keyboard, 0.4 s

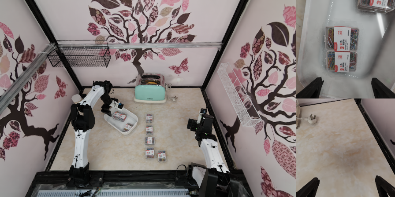R 319 769 431, 18 66 73, 97 0 -24, 93. L -271 819 563, 18 98 -12, -35 -5 -93, 78. Camera 899, -1 77 64, 100 1 0

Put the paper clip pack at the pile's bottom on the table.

L> d1
